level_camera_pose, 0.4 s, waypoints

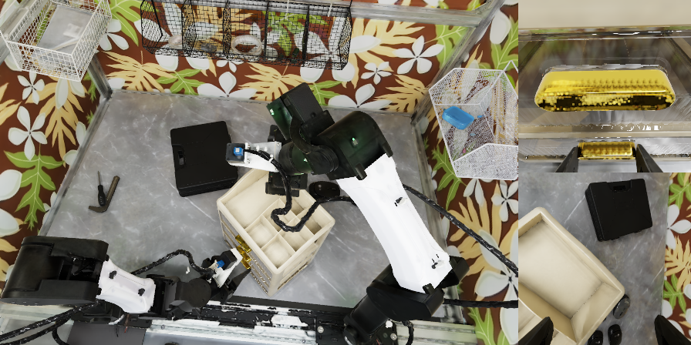R 41 537 342, -33 85 41, 6 -41 91, 80. L -26 823 220, 72 36 59, 63 0 -78, 48. Camera 887, 2 86 52, 100 -3 0
R510634336467585541506459591080 L494706305572536559563500422048

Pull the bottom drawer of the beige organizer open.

R510634336467585540506459591080 L490706302571539559564501423042
